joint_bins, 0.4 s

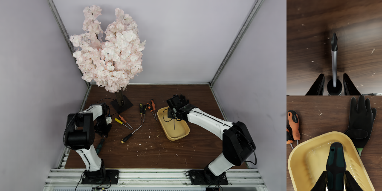R joints 32 94 66 -33 21 30, 365 -145 119, 55 -7 -83, -7 -100 4, 27. L joints 4 103 61 -61 -4 16, 244 334 22, -26 5 -96, -23 -97 1, 33. Camera -116 65 881, 64 0 -77, 0 -100 0

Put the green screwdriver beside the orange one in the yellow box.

121 129 94 165 126 123 38 128 128 128 128 128 128 86
